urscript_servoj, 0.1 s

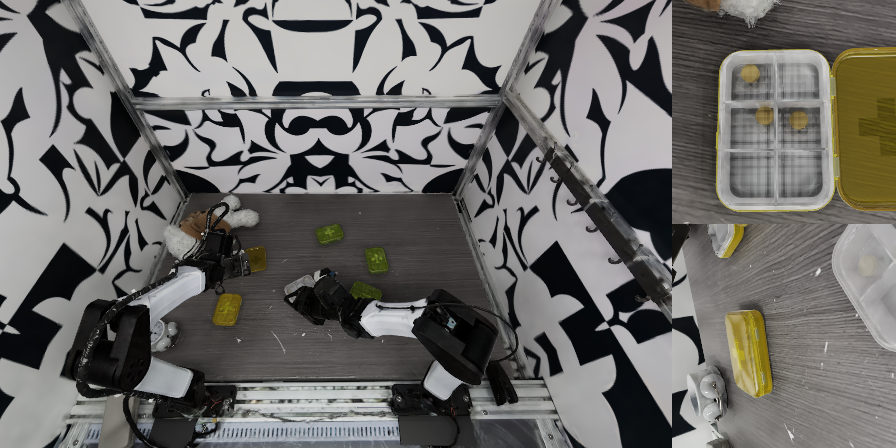R joints 54 94 40 20 -11 79, 229 62 97, 33 77 -54, -15 -52 -84, 51. L joints -9 86 48 -17 -13 -17, 362 277 79, 55 12 -82, 20 -98 -1, 89. Camera -117 -53 893, 62 -1 -78, -1 -100 0
servoj([0.9390, 1.6327, 0.6959, 0.3563, -0.1994, 1.3862]) # right
rq_move(110) # right
servoj([-0.1555, 1.4961, 0.8337, -0.2972, -0.2274, -0.3053]) # left
rq_move(4) # left

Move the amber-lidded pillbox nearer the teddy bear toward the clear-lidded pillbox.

servoj([0.9376, 1.6374, 0.6926, 0.3656, -0.2084, 1.3797]) # right
rq_move(107) # right
servoj([-0.1588, 1.4988, 0.8393, -0.2833, -0.2380, -0.3046]) # left
rq_move(0) # left
